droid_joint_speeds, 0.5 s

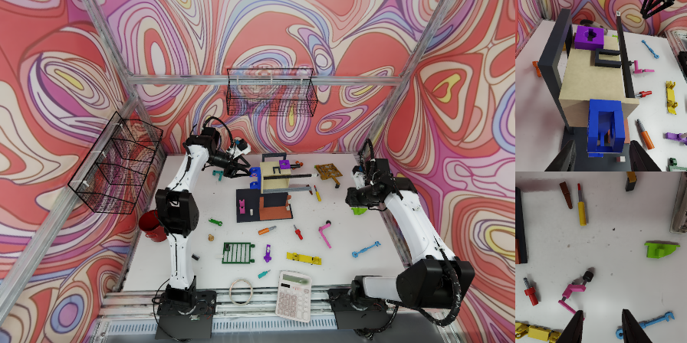R joints -3 77 72 -61 -4 -2, 302 -313 197, 39 5 -92, -1 -100 -6, 32. L joints -9 123 123 -76 59 66, 421 90 250, -1 -87 -50, -99 -6 13, 44. Camera -123 65 890, 64 -2 -77, -2 -100 1

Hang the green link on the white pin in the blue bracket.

[0.05, -0.03, -0.02, -0.02, -0.02, -0.02, 0.55, 0.02, -0.05, -0.02, -0.06, 0.01, 0.04, 0.51]
